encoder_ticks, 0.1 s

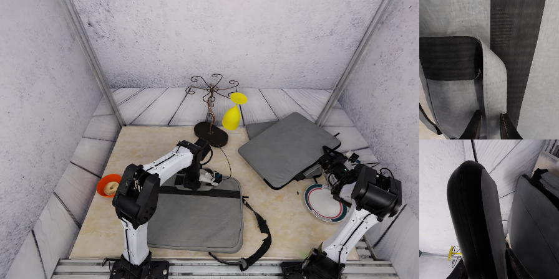R joints -35 121 49 75 -53 89, 457 -465 143, 95 30 2, 4 -6 -100, 35. L joints -30 110 85 -64 3 64, 309 121 80, -1 -4 -100, -100 7 1, 18. Camera -128 63 876, 66 0 -75, 0 -100 1
1648,3427,2608,2897,1444,3056,35,1707,3298,3010,1320,2078,2779,18

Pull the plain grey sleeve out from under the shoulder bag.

1640,3417,2629,2617,1432,2915,0,1705,3306,2991,1342,2076,2777,5
